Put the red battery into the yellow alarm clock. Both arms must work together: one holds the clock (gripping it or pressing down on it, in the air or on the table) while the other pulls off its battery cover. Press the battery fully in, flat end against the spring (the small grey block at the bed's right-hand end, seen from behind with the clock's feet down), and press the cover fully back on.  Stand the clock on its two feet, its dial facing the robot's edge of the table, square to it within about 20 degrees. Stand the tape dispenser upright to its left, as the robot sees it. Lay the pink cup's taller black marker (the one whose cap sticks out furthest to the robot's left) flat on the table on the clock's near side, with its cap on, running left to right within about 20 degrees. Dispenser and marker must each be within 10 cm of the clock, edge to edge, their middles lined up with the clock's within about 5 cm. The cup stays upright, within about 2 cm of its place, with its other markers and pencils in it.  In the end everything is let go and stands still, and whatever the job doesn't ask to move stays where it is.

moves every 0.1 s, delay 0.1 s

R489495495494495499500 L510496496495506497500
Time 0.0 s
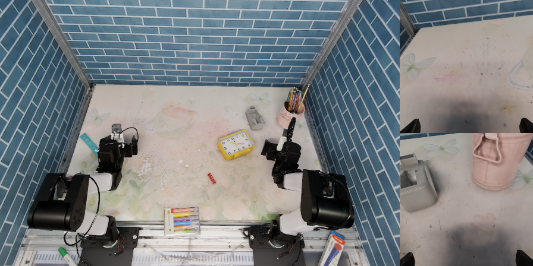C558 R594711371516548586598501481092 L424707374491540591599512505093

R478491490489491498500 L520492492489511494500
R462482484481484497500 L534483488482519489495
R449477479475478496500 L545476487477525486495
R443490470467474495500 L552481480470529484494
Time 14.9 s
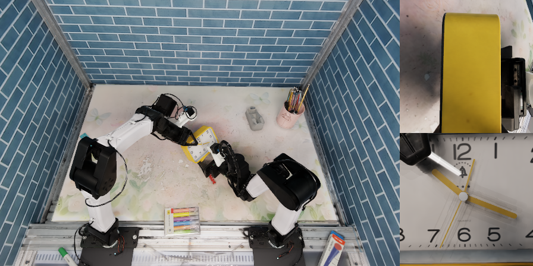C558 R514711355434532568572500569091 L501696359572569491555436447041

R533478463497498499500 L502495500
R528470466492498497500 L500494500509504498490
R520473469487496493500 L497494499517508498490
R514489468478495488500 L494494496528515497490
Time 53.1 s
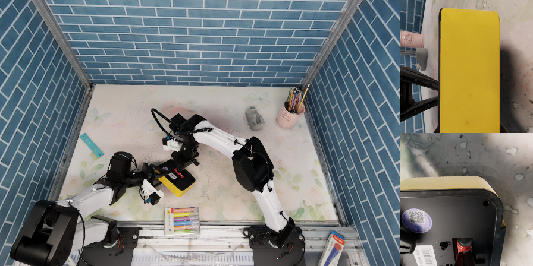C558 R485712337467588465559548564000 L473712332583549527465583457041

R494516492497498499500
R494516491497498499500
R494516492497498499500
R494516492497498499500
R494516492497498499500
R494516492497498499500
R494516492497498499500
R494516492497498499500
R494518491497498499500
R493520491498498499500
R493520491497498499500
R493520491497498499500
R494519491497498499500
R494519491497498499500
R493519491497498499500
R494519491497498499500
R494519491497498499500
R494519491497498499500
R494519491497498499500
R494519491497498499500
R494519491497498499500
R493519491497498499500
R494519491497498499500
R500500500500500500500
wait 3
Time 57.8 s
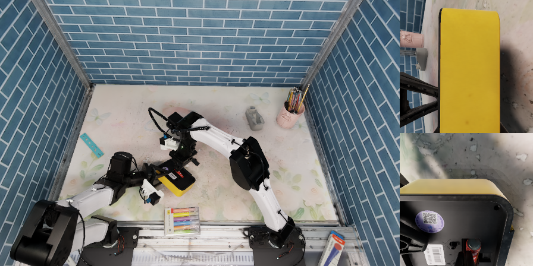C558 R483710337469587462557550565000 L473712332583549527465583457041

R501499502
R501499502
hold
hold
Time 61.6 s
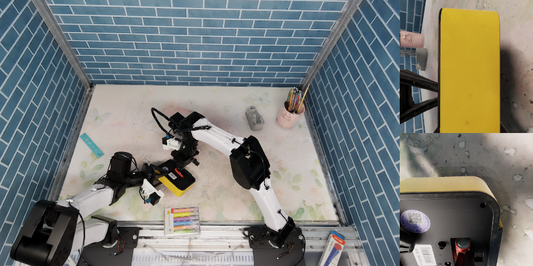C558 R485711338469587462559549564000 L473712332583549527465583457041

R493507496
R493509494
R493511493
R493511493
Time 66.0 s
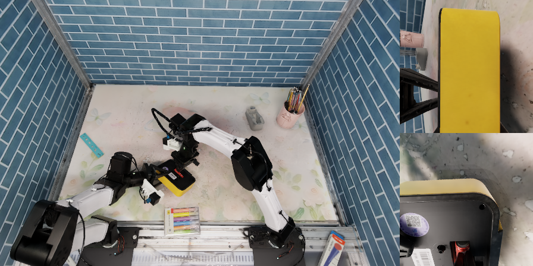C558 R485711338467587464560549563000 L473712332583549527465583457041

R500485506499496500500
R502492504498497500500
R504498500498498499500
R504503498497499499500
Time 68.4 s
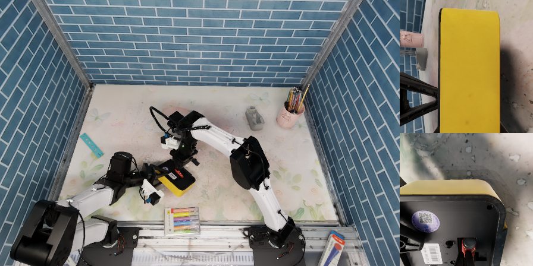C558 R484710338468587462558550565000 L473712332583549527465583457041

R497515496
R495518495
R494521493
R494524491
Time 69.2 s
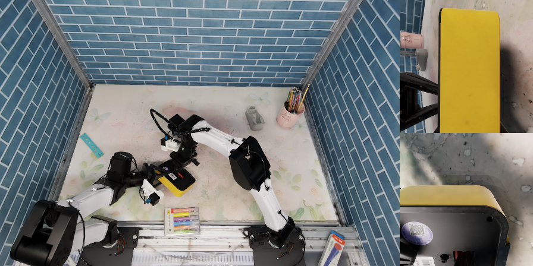C558 R483713337465586463558551564000 L473712332583549527464583458041

R496521491500499496500
R496521491500499496500
R496521491500499496500
R496521491500499496500
R496521491500499496500
R496521491500499496500
R496521491500499496500
R496521491500499496500
R496521491500499496500
R496521491500499496500
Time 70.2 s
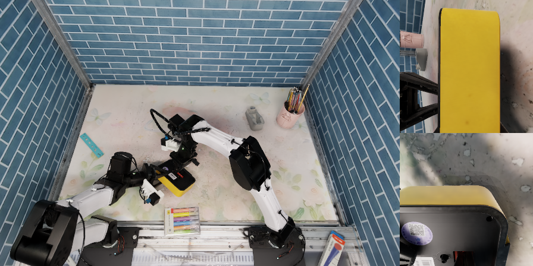C558 R483713337465586463558551564000 L473712332583549527465583458041

R496521491500499496500
R496521491500499496500
R496521491500499496500
R496521491500499496500
R500500500500500500500
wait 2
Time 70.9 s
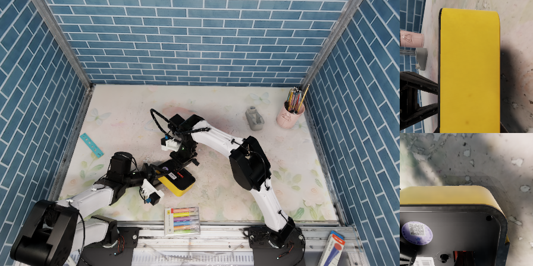C558 R483713338465586463558551563000 L473712332583549527466583456041

R499501499
R499502499
R501497502501499498500 L500500500501501501490
R502491504500498497500 L500500500500500500490
R504487506500497496500
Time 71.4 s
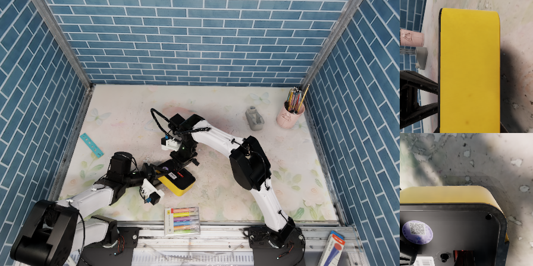C558 R482712338465586462558552563000 L473712332583549527466583455041

R508484508500497495500
R510489504500498495500
R511495502499499495500
R517496507502500494514
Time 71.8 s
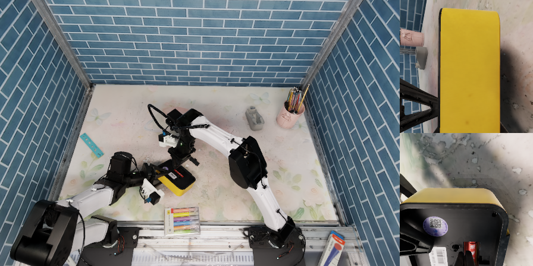C558 R482708339467586461556551565000 L473712332583549527466583455041

R522493517505500494507
R530493526517501491517
R537493534528503488511
R542503536533503482519
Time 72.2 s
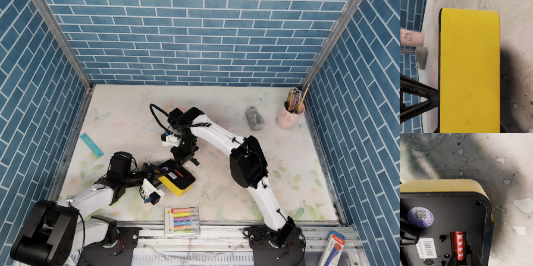C558 R489711342476591467560541569019 L473712332583549527466583455041

R539505540536502480511
R529511540531503481507
R524519534523503481500
R515511524516503488500
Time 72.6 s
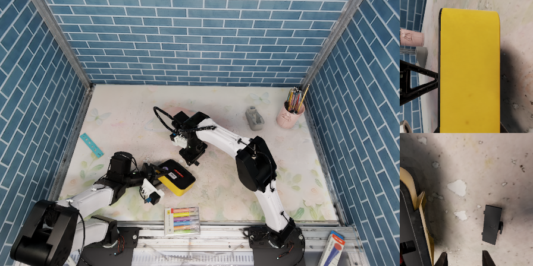C558 R499715350494600492565510576031 L473712332583549527466583455041

R509506516510503492500
R507504511506503495500
R505502507504503496500
R504502506503502497500
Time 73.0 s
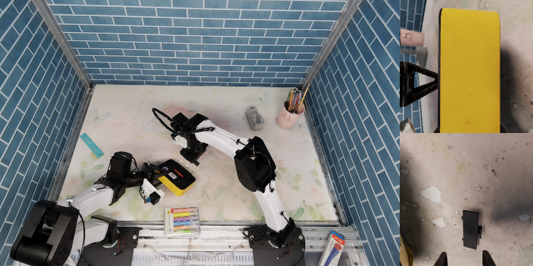C558 R500716352498600498565502576031 L473712332583549527466583455041

R504502505503502498500
R503501504502502498500
R502501503
R502500501
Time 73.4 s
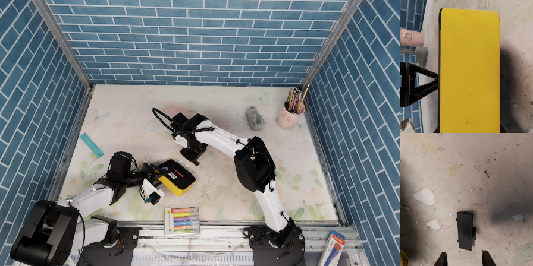C558 R501717354500600500566499575031 L473712332583549527466583455041

hold
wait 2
R500506500
R500511499
R500515499499500501500
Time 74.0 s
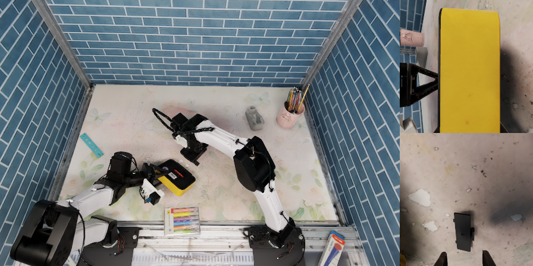C558 R501718354501600501567499575031 L473712332583549527466583455041

R501517498
R500515499
R499513500
R498510501
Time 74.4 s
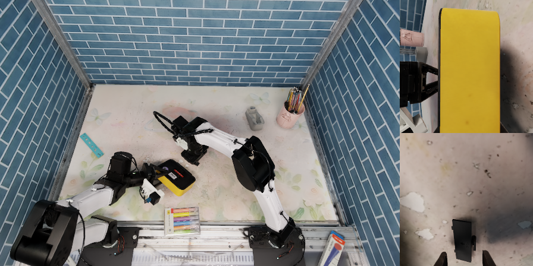C558 R502722353501600500567499575031 L473712332583549527466583455041

R499510500
R499511500
R500510499
R500508499
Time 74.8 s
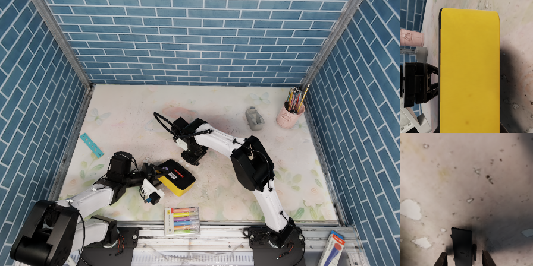C558 R502724353501600501567499575031 L473712332583549527466583455041

R500506499
R500504499
R500504499
R500504499
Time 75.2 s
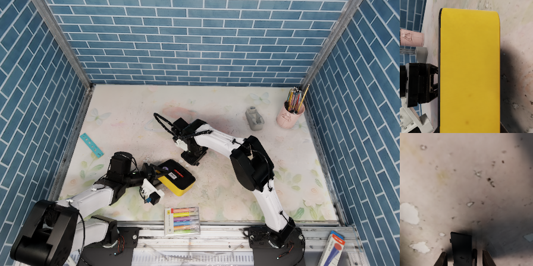C558 R501724354501600501567499575031 L473712332583549527466583455041

R500503499
R500502499499499501495
R500502499499499501495
R500502499500499500495
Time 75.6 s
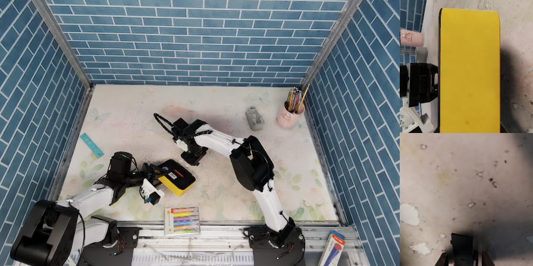C558 R501725353500600501567499575027 L473712332583549527466583455041

R500502498
R500502498
R501502499
R502502499
R502502499
R502502499499500500495
R502502499499500500495
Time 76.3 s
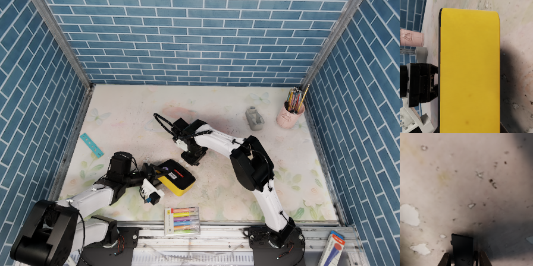C558 R501725353500600501567499575023 L473712332583549527466583455041

R502502498499500500495
R501502498499499500495
R501502498499499499495
R500502498499499499495
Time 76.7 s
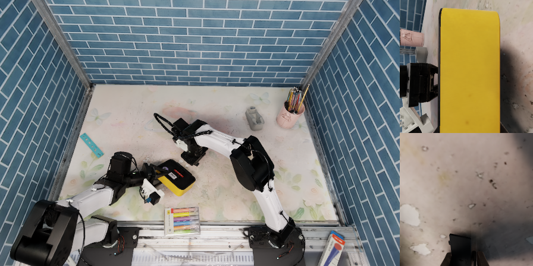C558 R501725353500600501566499575020 L473712332583549527466583455041

R500502499499500500508
R501502499
R501502499
R500502498
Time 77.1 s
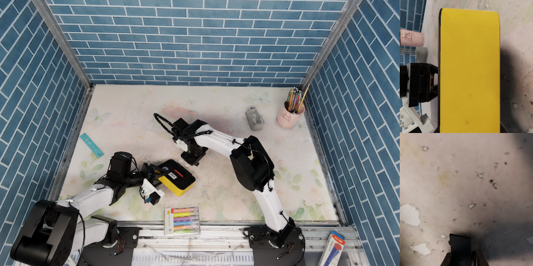C558 R501725353500600501566499575020 L473712332583549527466583455041

R500502498
R500502499
R501502499
R500502498
R500502498
R500502498
R500502499
R500502498
R500502498
R500491498
R500480498497500501500
R495470492489500508500
R489461488481500515500
R485458486475500522500
R485460482471501524500
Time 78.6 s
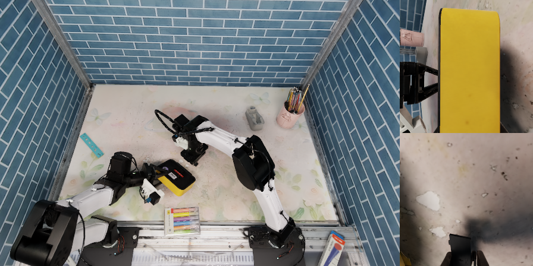C558 R499718352489599488566516574020 L473712332583549527466583455041

R485464476467500525500
R482464473466499526500
R479464470467499526500
R477463469468499526500
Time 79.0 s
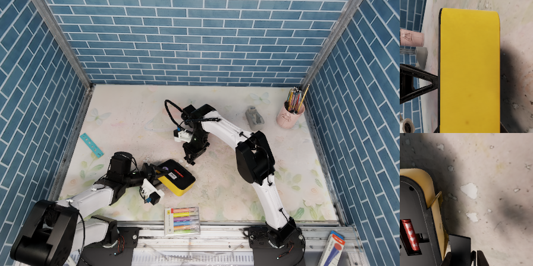C558 R496712347468586460559551563020 L473712332583549527466583455041

R477473469477499520500
R477483471486500514500
R483486479492500509500
R487485488497501507500
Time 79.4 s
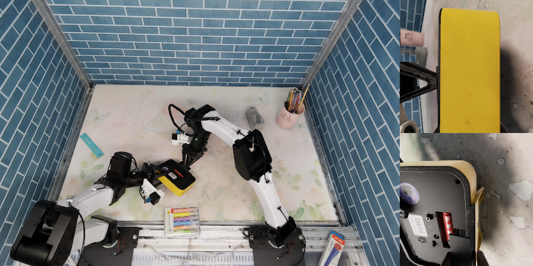C558 R492712339459572444552569551020 L473712332583549527466583455041

R488479497500501507500
R492480500501502506500
R493479500501501505500
R494479499501501504500
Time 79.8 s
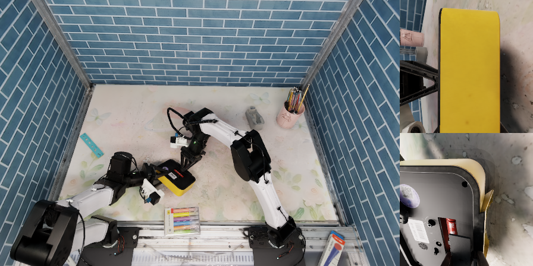C558 R490712338457571444550571550021 L473712332583549527466583455041

R495479500501501504500
R496481500501501503500
R497484500
R498491499
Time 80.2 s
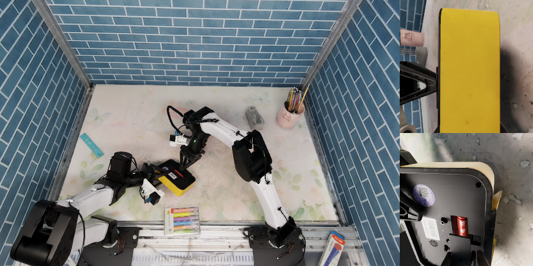C558 R489707339453570445548572550021 L473712332583549527466583455041

R500498499
R501503498
R501503500
R500503500
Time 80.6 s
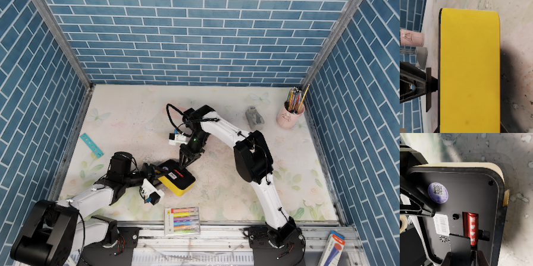C558 R489706338453569445548572550021 L473712332583549527466583455041

R500503500
R500503501
R500503501
R500503501
R501504500
R501504500
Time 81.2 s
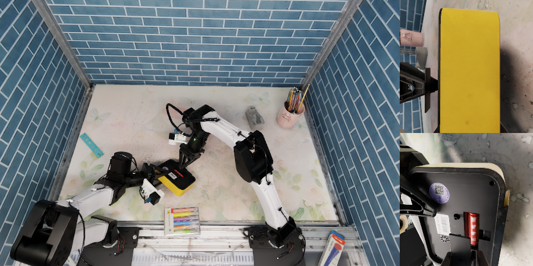C558 R488706338453569445548572550021 L473712332583549527466583455041

R501504500
R499509497
R498512495
R497514494
R497513495
R496512497
R497511497501500501500
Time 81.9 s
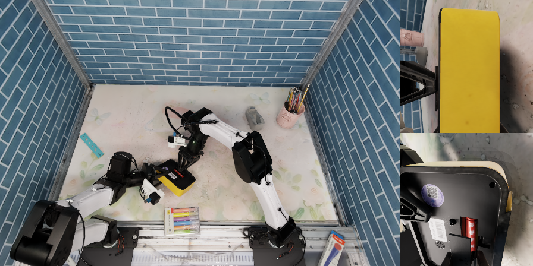C558 R488709336454569444548572550021 L473712332583549527466583455041

R498509498
R497508498
R497507498
R498507498
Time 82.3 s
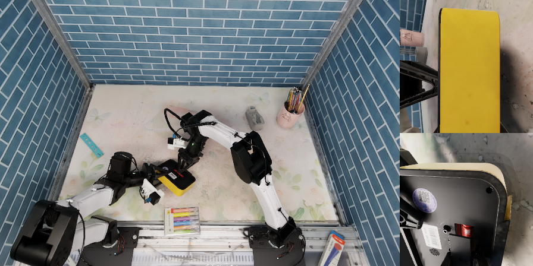C558 R487711336454570445548572550021 L473712332583549527466583455041

R499505498
R499503498
R499503498
R499503498
R499503498
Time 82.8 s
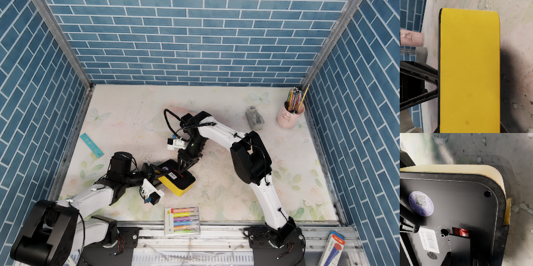C558 R487712336454569445548572550021 L473712332583549527466583456041

R500503499
R500502499
R500502499
R500502499
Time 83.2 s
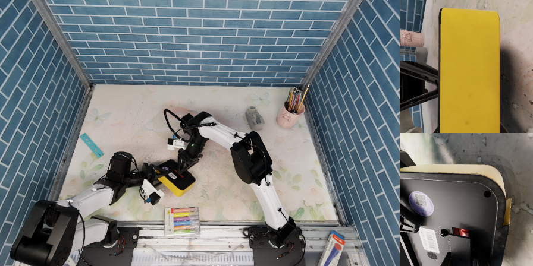C558 R487712336453569445548572550021 L473712332583549527465583456041

R500502499
R500502499
R500502499
R500502499500500500514
R500502499500500500507
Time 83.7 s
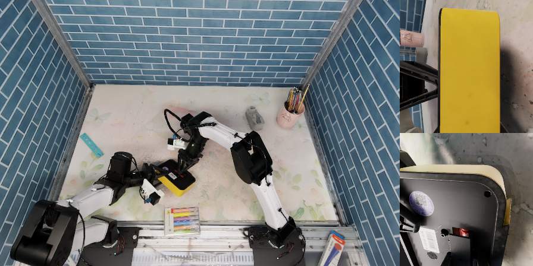C558 R487711335453569445547573550025 L473712332583549527465583456041

R500504500
R502506501
R501505500
R501505500
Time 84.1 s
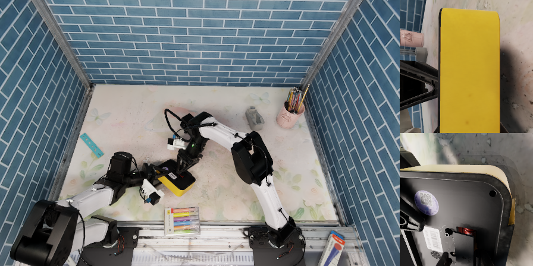C558 R486711335452568445547573550028 L473712332583549527466583456041

R501504500
R501504501
R501504500
R502500502
R504497503
R505493505501499499500
R507489506
R506490505
R505490505
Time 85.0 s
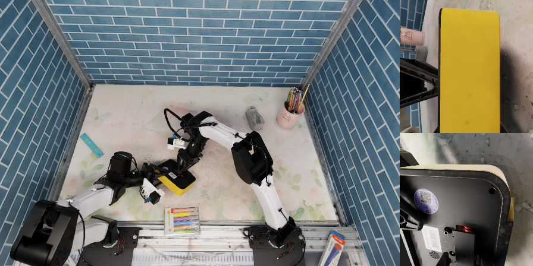C558 R487710336453570445547572551028 L473711332583549527467582454041

R504492504
R504492504
R503492504
R503492504
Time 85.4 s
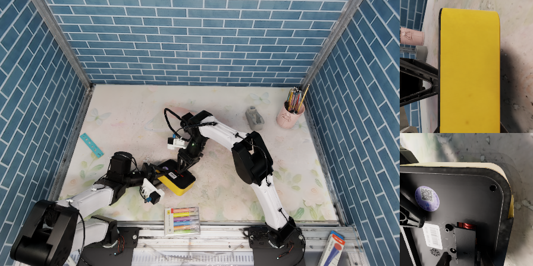C558 R487710336454570445547572551028 L473711332583549527467582454041

R502494504
R502496502
R502499501
R502500502
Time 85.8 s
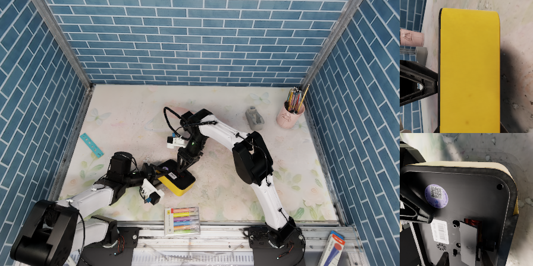C558 R487708336454570445547572552028 L473712332583549527466583455041

R501501502
hold
hold
hold
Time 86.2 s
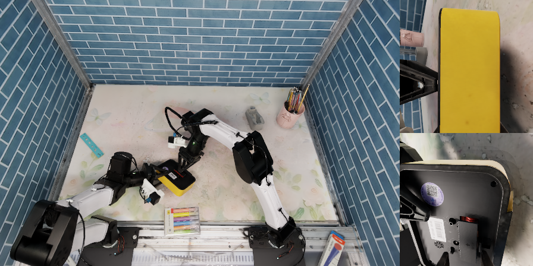C558 R488708336454570445547572551028 L473712332583549527466583456041

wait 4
R497498499500500501472
R496497499500500500472
R497497499500500500490
R497498499
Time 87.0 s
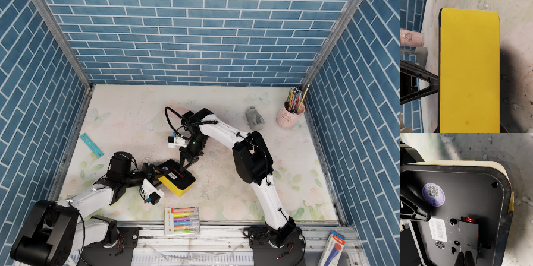C558 R488708337453569445547572552000 L473712332583549527466583456041

R498504496
R497507494
R497508495
R497510494
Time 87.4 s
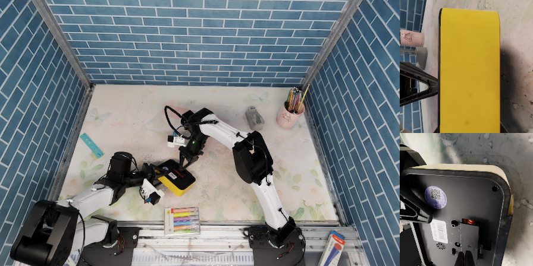C558 R487708337453569445547572552000 L473712332583549527466583456041

R496510493
R496511491
R495512491
R495511491
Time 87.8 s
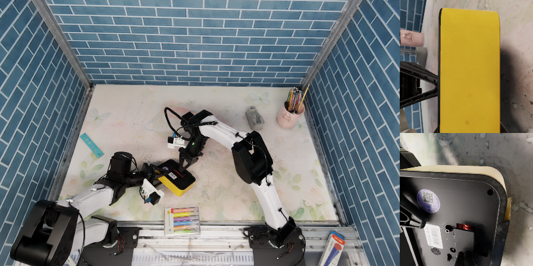C558 R487711336453569446547572551000 L473712332583549527466583456041

R495511492
R496510492
R496508492
R497506493
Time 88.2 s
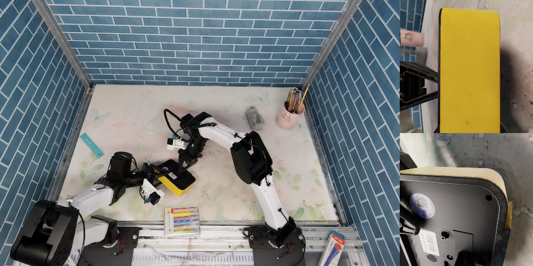C558 R486712336452569446547572551000 L473712332583549527466583456041

R498506493
R498505493
R498506493
R498505494
R498505494
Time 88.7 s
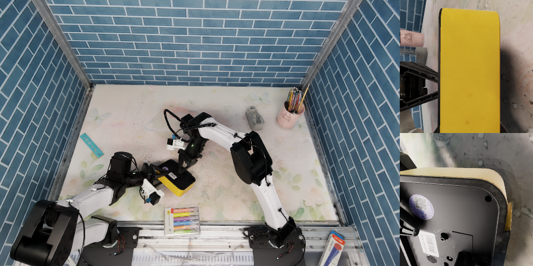C558 R486712336452569445547573550000 L473712332583549527465583456041

R498505494
R498505494
R498505494
R498505494
R498505494
R498505494
R498505494
R498505494
R502497499
R506490504500498500500
R515483514
R524478525
